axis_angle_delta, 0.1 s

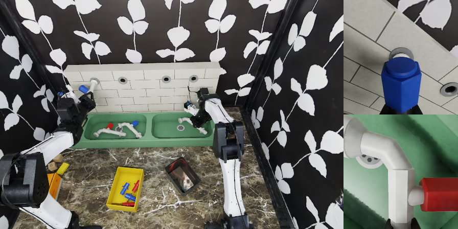R 511 -216 71, 19 18 -96, 66 -75 -1, 18. L 518 303 292, 100 -3 -8, 2 -80 60, 21. Camera -143 -71 889, 67 -1 -74, -1 -100 0

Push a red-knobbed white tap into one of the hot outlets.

right position: -1.0 0.6 4.9; rotation: 0.19 -0.62 0.76 9.8; gripper: 0.0
left position: 0.5 0.2 0.1; rotation: 1.00 0.06 0.08 6.5; gripper: 0.0
